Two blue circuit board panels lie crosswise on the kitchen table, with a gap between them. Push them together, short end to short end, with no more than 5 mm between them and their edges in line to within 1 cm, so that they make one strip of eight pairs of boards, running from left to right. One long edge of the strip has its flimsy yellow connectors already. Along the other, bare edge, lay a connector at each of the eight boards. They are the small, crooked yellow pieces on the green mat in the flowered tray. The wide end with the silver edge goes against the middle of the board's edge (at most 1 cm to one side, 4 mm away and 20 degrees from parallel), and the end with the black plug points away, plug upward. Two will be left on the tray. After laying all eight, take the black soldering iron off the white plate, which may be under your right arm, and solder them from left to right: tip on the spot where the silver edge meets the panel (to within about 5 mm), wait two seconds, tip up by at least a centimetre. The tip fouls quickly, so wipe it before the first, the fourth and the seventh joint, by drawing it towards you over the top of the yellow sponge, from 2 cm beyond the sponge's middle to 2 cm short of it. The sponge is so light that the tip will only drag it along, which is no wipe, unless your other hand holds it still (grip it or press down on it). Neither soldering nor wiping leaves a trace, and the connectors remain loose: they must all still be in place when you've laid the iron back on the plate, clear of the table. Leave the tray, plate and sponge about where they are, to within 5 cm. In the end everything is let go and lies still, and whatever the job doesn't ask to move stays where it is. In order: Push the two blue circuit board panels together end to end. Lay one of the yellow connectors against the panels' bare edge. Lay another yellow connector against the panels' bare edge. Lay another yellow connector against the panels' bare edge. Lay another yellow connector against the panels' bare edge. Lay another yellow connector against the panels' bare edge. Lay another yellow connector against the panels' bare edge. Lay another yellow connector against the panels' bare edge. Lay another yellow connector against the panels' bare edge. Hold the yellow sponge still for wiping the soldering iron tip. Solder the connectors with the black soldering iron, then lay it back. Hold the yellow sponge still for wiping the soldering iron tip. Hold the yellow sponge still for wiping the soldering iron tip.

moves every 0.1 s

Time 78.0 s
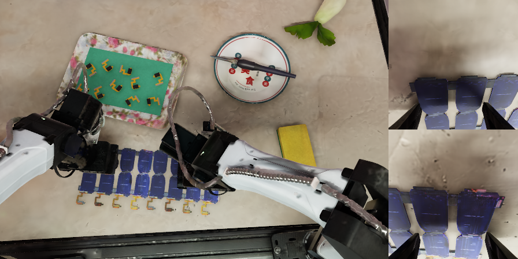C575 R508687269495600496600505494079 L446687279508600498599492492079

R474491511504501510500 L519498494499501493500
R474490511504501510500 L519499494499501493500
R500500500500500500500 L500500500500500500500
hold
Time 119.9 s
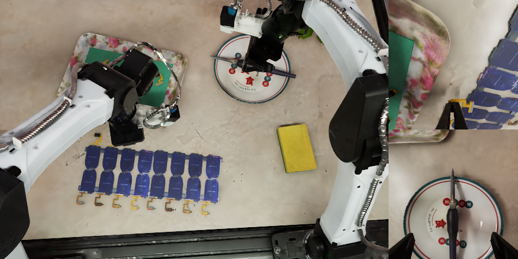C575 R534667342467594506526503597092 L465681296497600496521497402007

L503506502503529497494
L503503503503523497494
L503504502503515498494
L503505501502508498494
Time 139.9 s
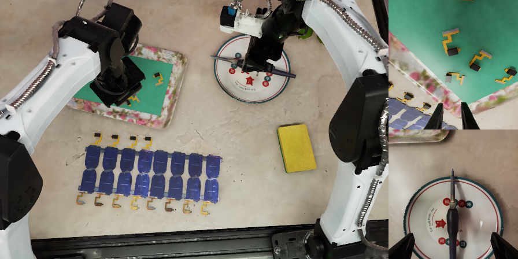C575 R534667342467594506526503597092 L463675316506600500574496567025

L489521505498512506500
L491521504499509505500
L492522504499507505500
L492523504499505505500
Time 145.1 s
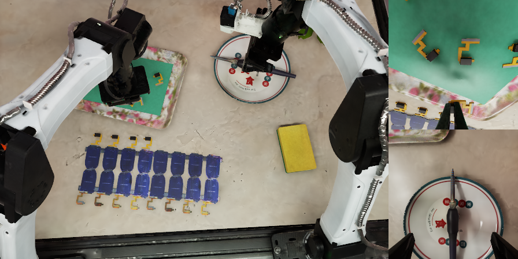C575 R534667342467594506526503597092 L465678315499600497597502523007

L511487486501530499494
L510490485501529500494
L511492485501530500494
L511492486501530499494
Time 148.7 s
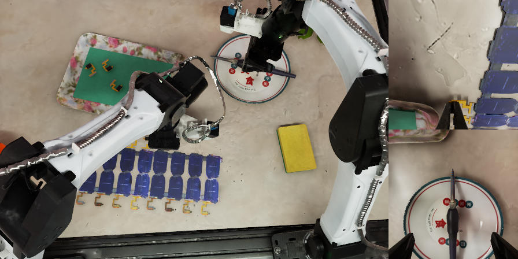C575 R534667342467594506526503596092 L486685295499600500495500400007

L501503496
L501503497
L501502497
hold
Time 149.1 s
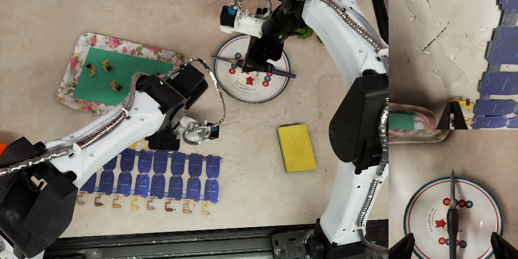C575 R534667342467594506526503596092 L486685294498600500494500400007

hold
hold
hold
L499501498
L497503496
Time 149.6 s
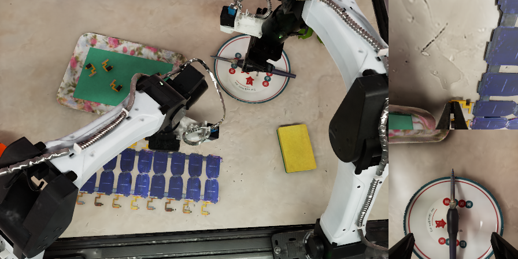C575 R534667342467594506526503596092 L486686294499600499494499400007

L496504496
L498500499
L499498500
L499498500
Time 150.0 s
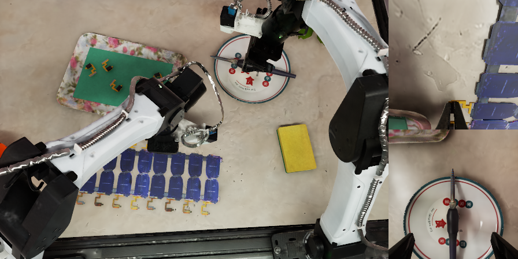C575 R534667342467594506526503596092 L485687293499600499494499400007

L499498500
L499498500
L499498500
L499498500
L499498500
L499498500
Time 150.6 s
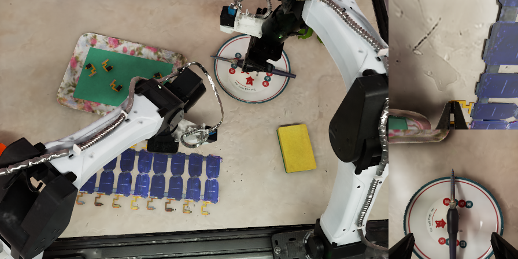C575 R534667342467594506526503596092 L485687293499600500494500400007

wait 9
L500499500500500500515
L500499500500500500515
L500499500500500500512
hold
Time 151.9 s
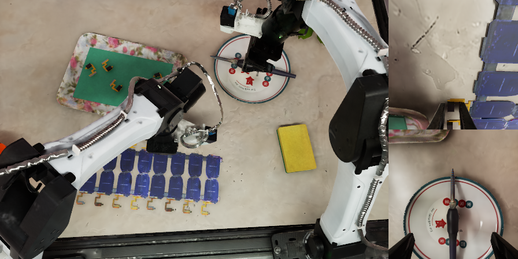C575 R534667342467594506526503596092 L485687293499600499494499400021

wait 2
L501493501
L501486501
L501474502
L502464503
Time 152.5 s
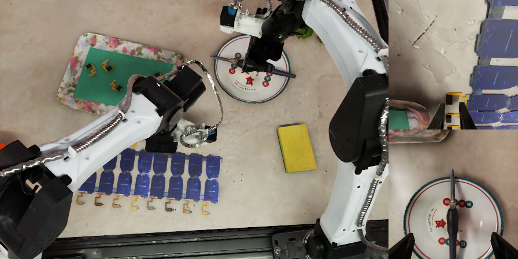C575 R534667342467594506526503596092 L485683292498600499494499400021

L492466513501496498506
L480474521501491499506
L480487517500492500500
L474496522500490500500
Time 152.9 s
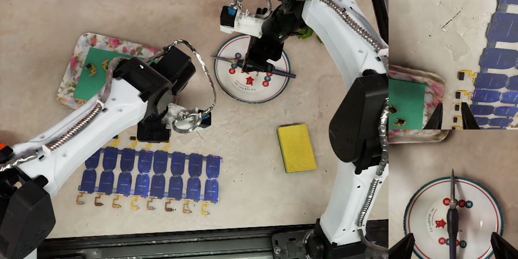C575 R534667342467594506526503596092 L482675297501600500499500400026

L474498525500489499500
L472498530501488498500
L468498536502486498500
L469500536502486498500
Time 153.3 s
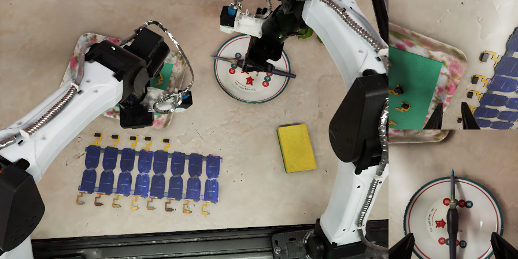C575 R534667342467594506526503596092 L471674305502600501513501401026

L471502535501486498500
L471506535500486498500
L469510534499486498500
L468515532498486499500
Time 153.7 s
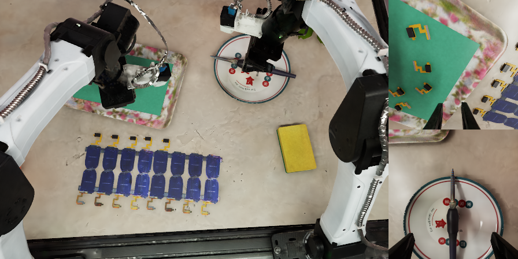C575 R534667342467594506526503596092 L462671315505600505525504403026

L468515532497485499500
L469514533497485498500
L469513533498485498500
L468514531497485498500
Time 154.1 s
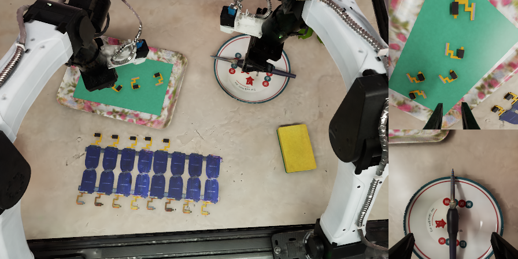C575 R534667342467594506526503596092 L450672327506600507540504408026

L468514531497485498500
L468515531496485497500
L469519528496485497500
L472523523495486497500
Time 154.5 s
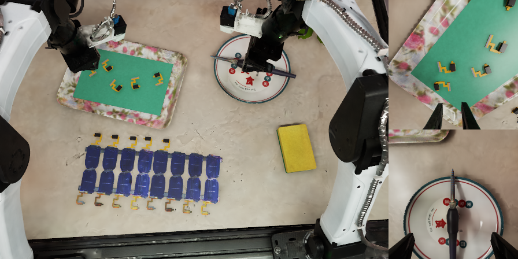C575 R534667342467594506526503596092 L440672337508599510553504415026

L477525517495488498500
L486523511495491498500
L492526506496493499500
L496528503496494499500
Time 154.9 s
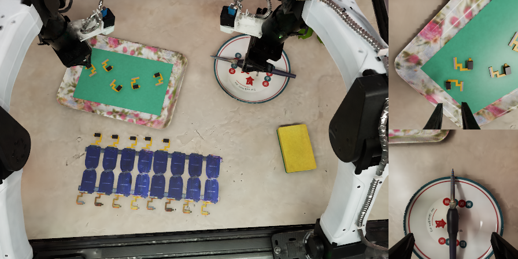C575 R534667342467594506526503596092 L435674341509599509558502419026

L497530503497495499500
L497532503497495499500
L497532503497496500500
L497530504498497500500
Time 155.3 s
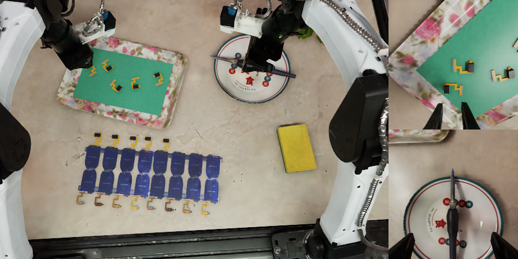C575 R534667342467594506526503596092 L435677340509599508560501420026

L496528504498497500500
L496529503498497500500
L496527504498497500500
L497526503498497500500
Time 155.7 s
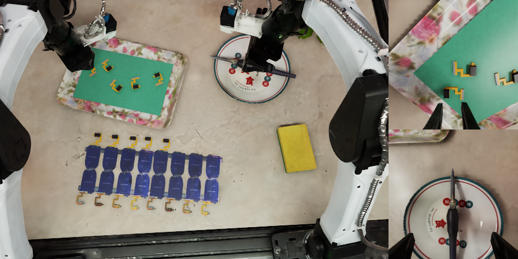C575 R534667342467594506526503596092 L435680341509599508560501420026

L496524504498497500500
L496524502497497500500
L496522502497497500500
L496522502497497500500
L496522502497497500500
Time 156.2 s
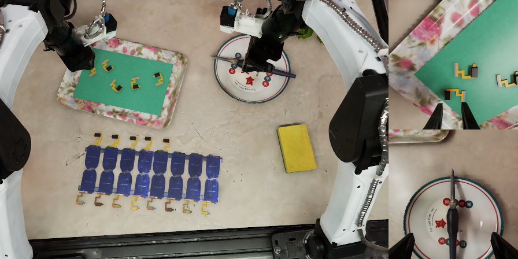C575 R534667342467594506526503596092 L435680341509599508560501420026

L496522502497497500500
L497519501498498500500
L498510502
L500501502
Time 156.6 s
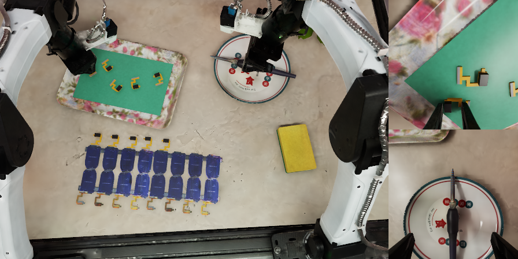C575 R534667342467594506526503596092 L434686341509599506562499422026

L500498502
hold
hold
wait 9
L500499499500500500474
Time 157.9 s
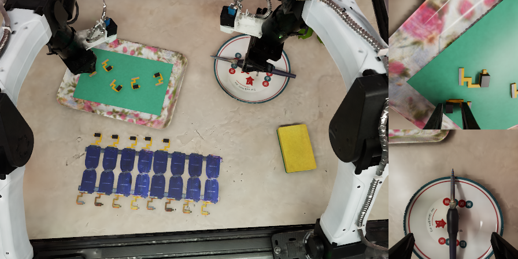C575 R534667342467594506526503596092 L434686341509599507562499422018

L500499499500500500474
L500499499500500500490
L500499499500500500494
L500499499500500500494
L500499499500500500494
L500492499
L500486499
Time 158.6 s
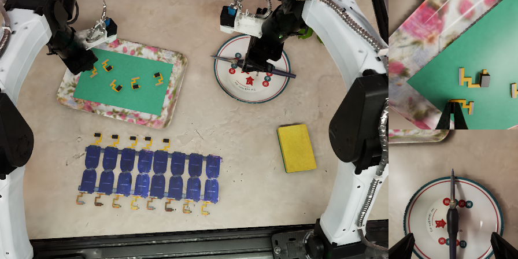C575 R534667342467594506526503596092 L434686341509599506562499422007

L505473495500503500494
L510461493500505500494
L521464486501509500494
L531471478502512500494
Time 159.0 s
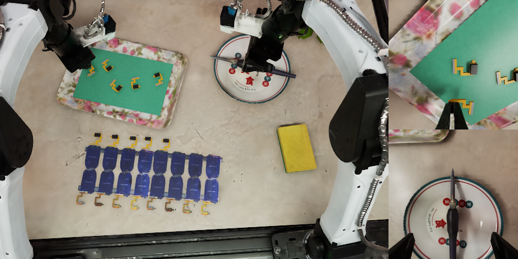C575 R534667342467594506526503596092 L435680338509600504560498420007

L539480471502514500494
L543487471502514500494
L542491477504514499494
L539493479504513499494
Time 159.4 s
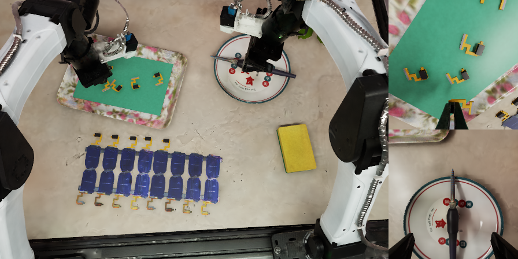C575 R534667342467594506526503596092 L446677328509600500550496414007

L538492479505513499494
L539491479505513499494
L540490479505514498494
L540491479505514498494
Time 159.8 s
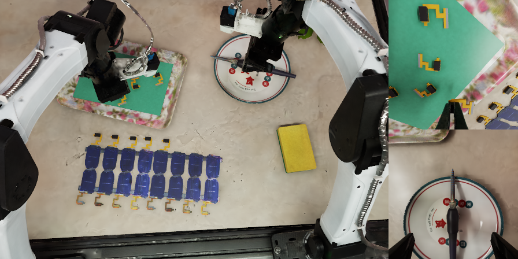C575 R534667342467594506526503596092 L459677318509600499537496407007

L540492478505513498494
L539493476504513498494
L540492476504513498494
L540492476504513498494
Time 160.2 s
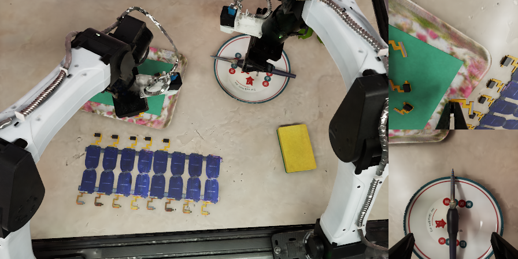C575 R534667342467594506526503596092 L470677310509600498525496403007

L540492475504513498494
L539493474504513498494
L539493474503512498494
L539493474503512498494
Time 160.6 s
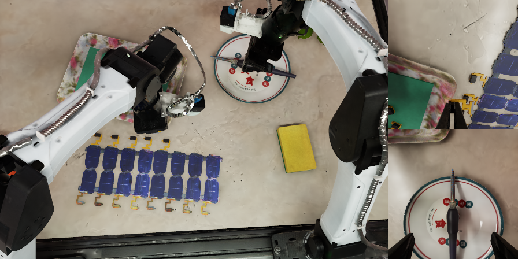C575 R534667342467594506526503596092 L480677302509600498513497401007

L537495476503511498494
L533497478503510497494
L528499481502509497494
L521498488502506498494
